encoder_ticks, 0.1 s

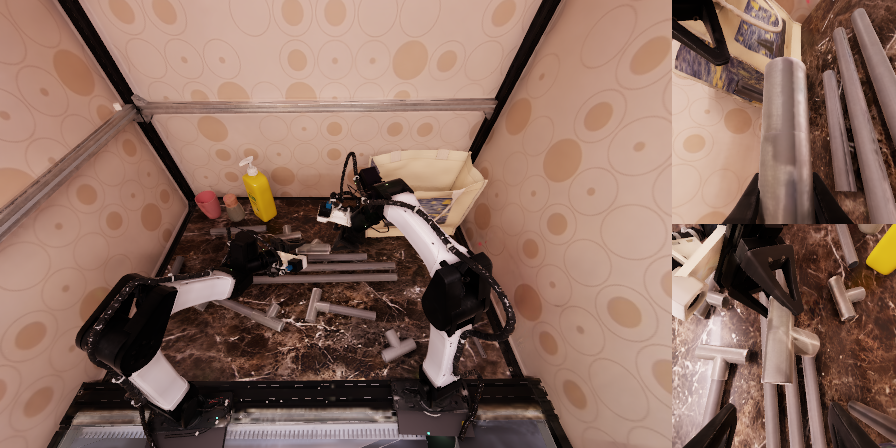R joints 23 109 106 -67 -34 -59, 375 -81 214, 8 62 -78, 99 -12 1, 66. L joints -25 102 49 33 35 71, 389 26 146, 47 -84 -28, -57 -4 -82, 32. Camera -55 -51 795, 64 -4 -77, -6 -100 1
2315,3289,3255,1281,1666,1376,66,1761,3212,2602,2428,2443,2857,32

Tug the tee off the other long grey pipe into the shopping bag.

2315,3294,3256,1281,1667,1377,66,1758,3209,2603,2458,2430,2850,0
